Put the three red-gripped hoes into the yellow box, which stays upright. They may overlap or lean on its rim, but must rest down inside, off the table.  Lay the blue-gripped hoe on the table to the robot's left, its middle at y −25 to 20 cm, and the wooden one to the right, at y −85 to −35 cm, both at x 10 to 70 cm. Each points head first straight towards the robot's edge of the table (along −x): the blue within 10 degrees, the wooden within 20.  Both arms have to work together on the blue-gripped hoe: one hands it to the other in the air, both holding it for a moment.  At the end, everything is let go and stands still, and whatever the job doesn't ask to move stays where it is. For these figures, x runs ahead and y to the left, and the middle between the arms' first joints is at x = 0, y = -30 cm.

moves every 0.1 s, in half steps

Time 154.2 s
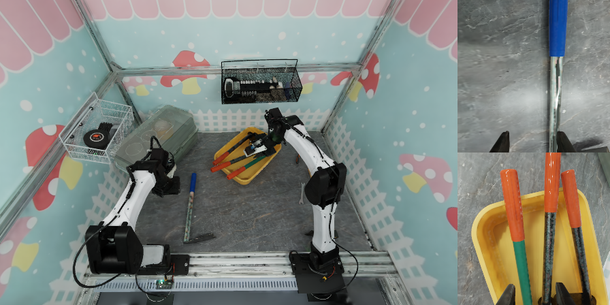C551 R523669388448585508456465583032 L436685350513598517599487501039

R520492478
R519488479
R517486481
R517490481
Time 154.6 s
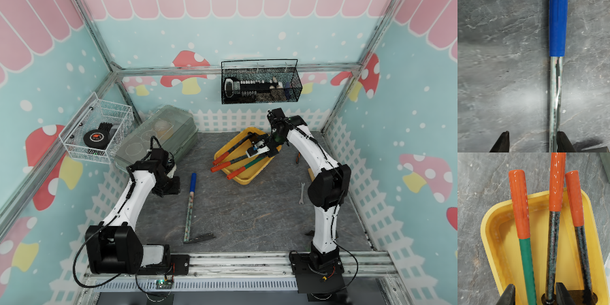C551 R525667385448585508455465582032 L436685350513598517599487501039

R516492482
R513496485
R511498488
R508500491
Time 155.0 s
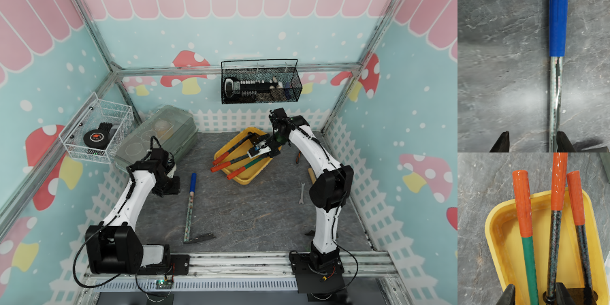C551 R526667384448585508455465582032 L436685350513598517599487501039

R508500491
R507500493
R505500491
R504500493
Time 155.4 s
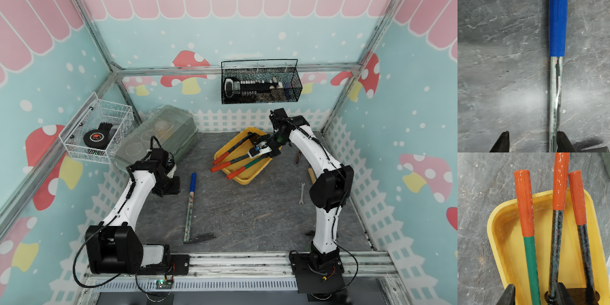C551 R527667384448585508455465583032 L436685350513598517599487501039

R502500494
hold
hold
hold
